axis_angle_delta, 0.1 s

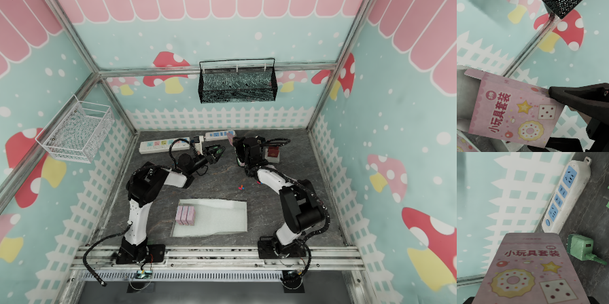R 445 -138 187, 86 34 -38, -29 -30 -91, 65. L 433 -50 180, 51 -84 20, -70 -27 66, 92. Camera -152 -93 922, 60 0 -80, -3 -100 -2

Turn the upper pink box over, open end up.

right position: -0.9 0.3 1.3; rotation: 0.51 -0.76 0.39 8.5; gripper: 6.0
left position: -0.8 -0.4 -0.2; rotation: -0.47 0.84 -0.27 16.3; gripper: 9.3
